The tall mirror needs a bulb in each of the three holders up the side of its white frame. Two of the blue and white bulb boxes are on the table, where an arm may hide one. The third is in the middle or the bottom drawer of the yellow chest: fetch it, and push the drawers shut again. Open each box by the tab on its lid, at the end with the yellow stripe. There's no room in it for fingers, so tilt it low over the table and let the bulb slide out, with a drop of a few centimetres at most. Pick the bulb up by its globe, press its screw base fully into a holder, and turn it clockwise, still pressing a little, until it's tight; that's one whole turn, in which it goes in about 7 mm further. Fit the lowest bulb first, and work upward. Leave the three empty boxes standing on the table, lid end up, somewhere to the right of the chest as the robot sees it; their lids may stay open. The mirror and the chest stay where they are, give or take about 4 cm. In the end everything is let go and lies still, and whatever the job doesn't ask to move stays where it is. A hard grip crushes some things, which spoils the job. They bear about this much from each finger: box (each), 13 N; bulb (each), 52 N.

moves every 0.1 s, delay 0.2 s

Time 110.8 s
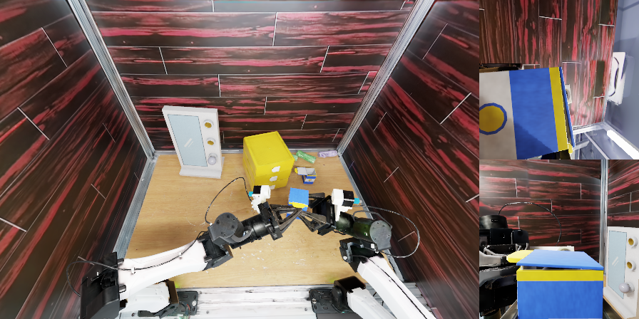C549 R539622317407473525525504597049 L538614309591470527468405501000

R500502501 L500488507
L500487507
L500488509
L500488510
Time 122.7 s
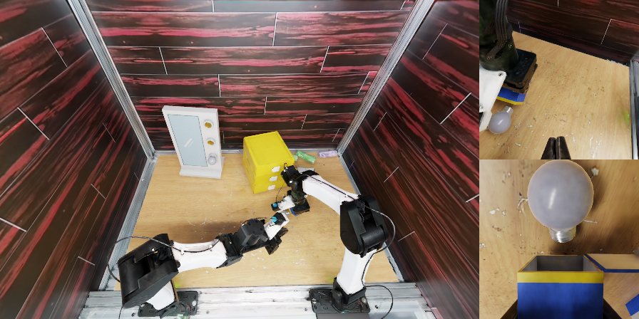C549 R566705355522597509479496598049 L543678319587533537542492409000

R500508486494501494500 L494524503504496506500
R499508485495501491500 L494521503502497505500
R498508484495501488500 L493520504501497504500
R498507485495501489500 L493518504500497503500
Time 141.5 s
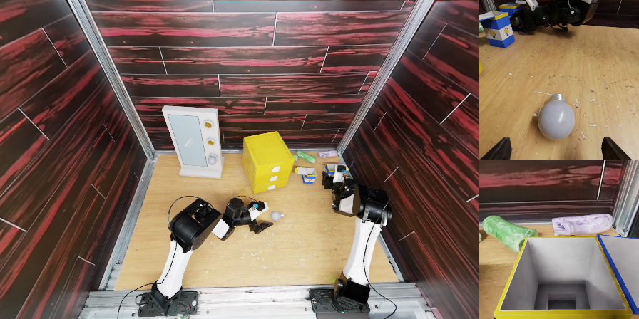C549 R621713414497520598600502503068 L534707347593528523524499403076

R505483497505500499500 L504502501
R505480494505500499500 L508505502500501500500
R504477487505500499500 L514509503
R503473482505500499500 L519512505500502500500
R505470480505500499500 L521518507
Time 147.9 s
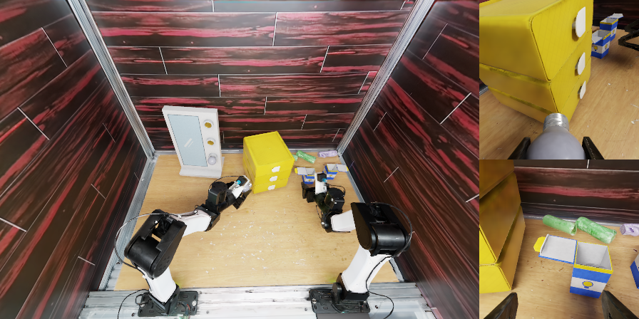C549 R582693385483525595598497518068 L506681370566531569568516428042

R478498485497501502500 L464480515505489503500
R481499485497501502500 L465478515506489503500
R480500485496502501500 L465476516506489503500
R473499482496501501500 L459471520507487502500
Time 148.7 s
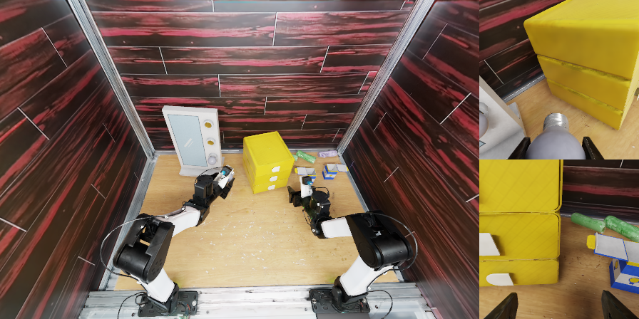C549 R564691378479528594597497522068 L487675381548527584581524446042

R481501484496501501500 L466465519510489501500
R484502486496502500500 L467464520512488501500
R484502487495502500500 L467464521513487501500
R479500487496501500500 L464463524514485501500
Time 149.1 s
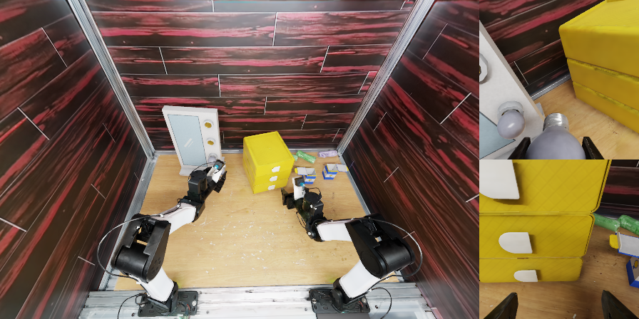C549 R556690374477531592597498525068 L478670387538523590586527457042

R479496492496500501500 L466466527515484500500
R482494499497501501500 L471474525513484500500
R485492503 L476480522512486500500
R488492502498501502500 L479480518510488500500
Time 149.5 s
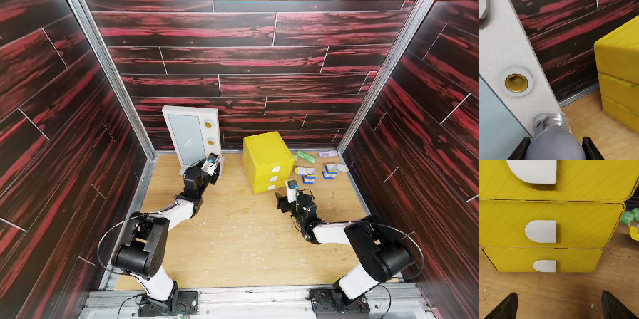C549 R548692371475535590596497527068 L470663394526513596591531472042

R492497503 L483479516510490500500
R496499505 L486480515508492500500
R497499507 L489484513507494501500
R497501507 L491487512505495501500
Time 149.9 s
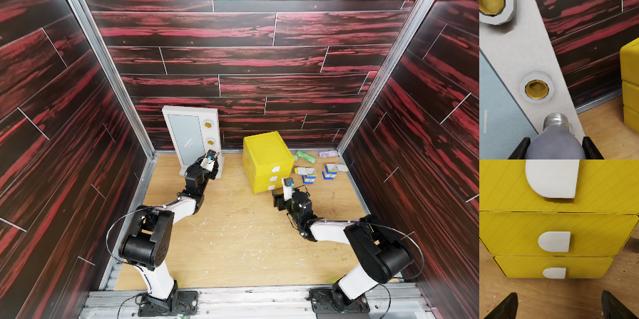C549 R545690373475535590596498528068 L467661399517506598593532482042

R497503506498501500500 L492489511505495501500
R497502506 L492489511505495501500
R498501506 L493489510504496501500
R498501504 L494489507504497501500
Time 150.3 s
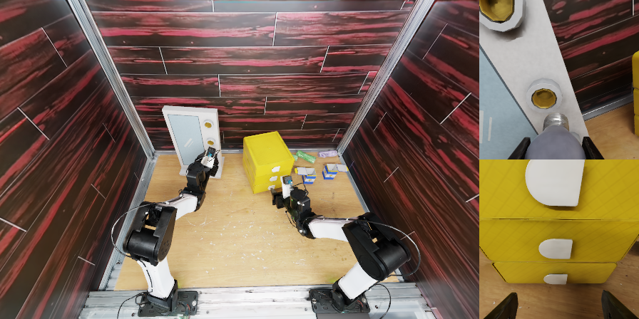C549 R544690375475536590596498528068 L466661403514504599593533486042

R500502502 L494489504503498501500
L495490502503498501500
L495491502502498501500
L495491502502498501500
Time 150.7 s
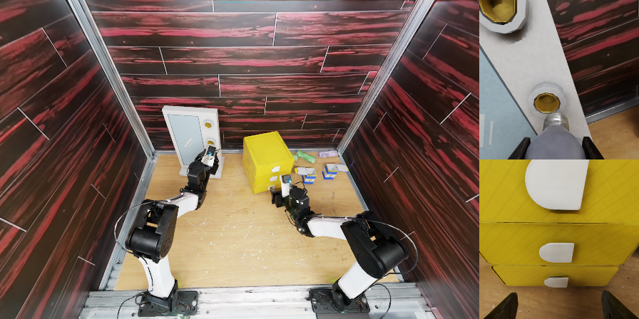C549 R544690376475536590596498528068 L466660404513503599594533487042

L494491502502498501500
L495492502
L496494501
L497496500
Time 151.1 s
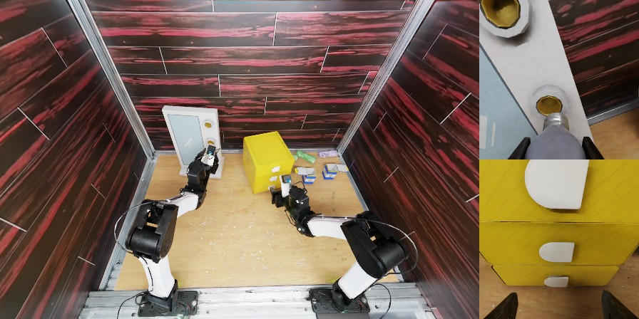C549 R544690376475536590596498528068 L466659404512502599594533488042

L498497500
L498498499
L499498499
L500498499
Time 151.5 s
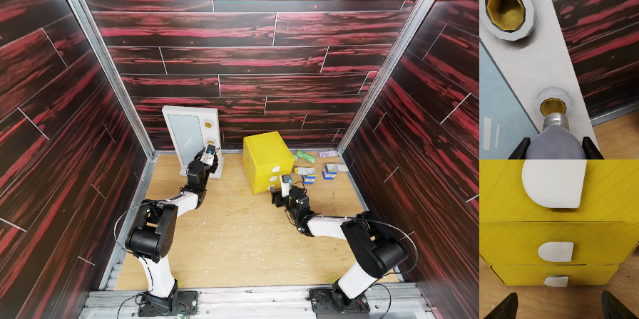C549 R544690376476537590596499527068 L465659404511501599593534489042

L500498499
L500498499
L500498499
L501498499
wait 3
R496499505 L500499502
R494499510 L499500504
R491499517 L498501507
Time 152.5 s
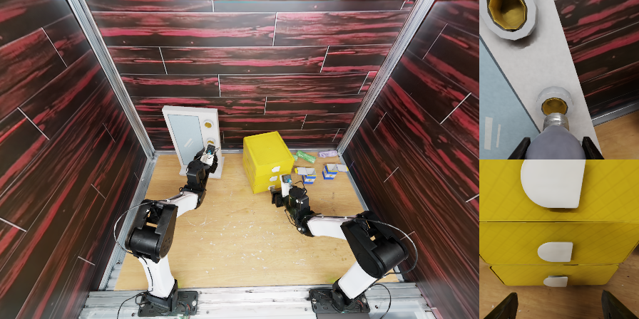C549 R543690377476536590596499527068 L465658405511501599593534489042

R491501517 L498502510501500500500
R492502515 L499506511
R496502509 L501511509
R497502507 L502516507
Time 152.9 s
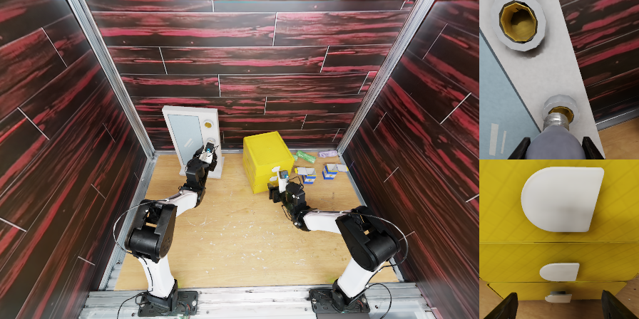C549 R541689382476536590596499527068 L464655406510498599594533491042

R498502507 L502518506
R498503508 L501517505
R499503508 L501514504
R498503508 L501506502
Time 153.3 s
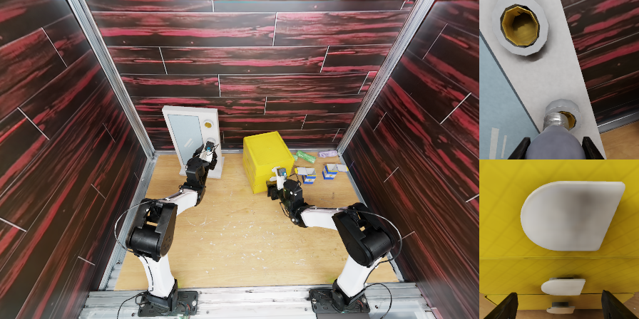C549 R539689385476536590596499527068 L464658407510500600594534490042

R498502508
R498502506 L501497500
R500503503 L501498500
R501503501
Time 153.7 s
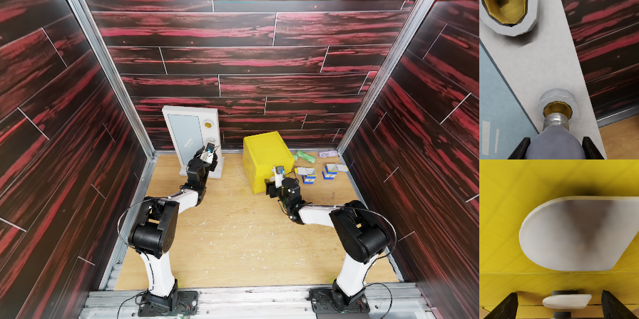C549 R538689387476536590596499527068 L464659408510501599594534490042

R501503501
R501502501
R501502501
hold
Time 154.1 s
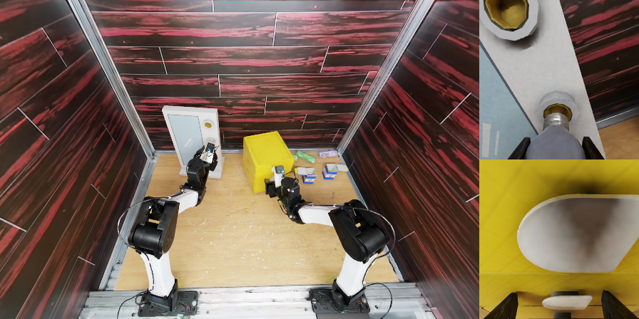C549 R538690387476536590596499527068 L464659408511500599594534490042

hold
hold
hold
hold
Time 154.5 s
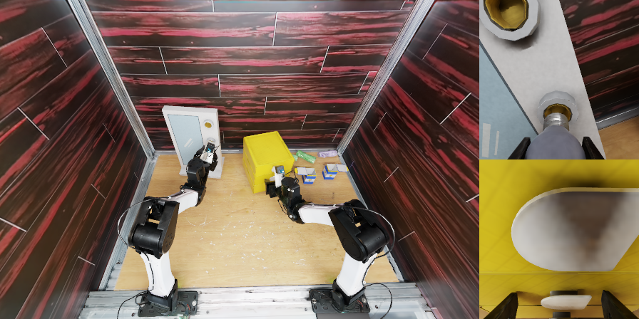C549 R538690388475537590596499527068 L464659408511500599594534490042

hold
L500500501
L500500502
L501500503
L501501504
L501502504
L501502504
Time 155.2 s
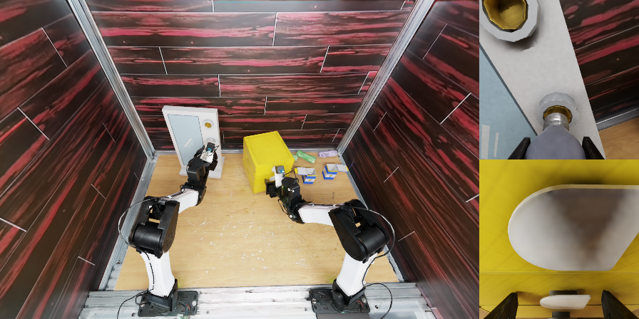C549 R539690388475537590596499527068 L464659408511500599594534490042

L501502503
L501501502
hold
L500502500
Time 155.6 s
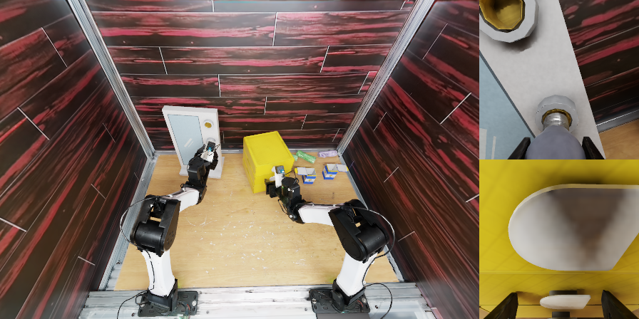C549 R539690388475537590596499527068 L465659410511499599594534490042

L500503500
L500503500
L500503500
L500503500
L500503500
L500503500
L500502500
L500502500
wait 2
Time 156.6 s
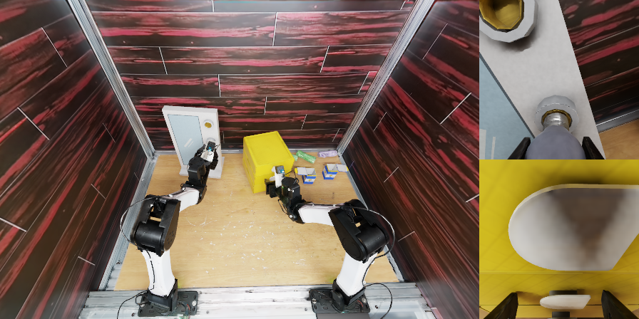C549 R539690388475537590596499527068 L465659410511500599594534490042

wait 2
L500500500498500476500
L501500500495501453500
L501499502495501448500
L501499504495501453500
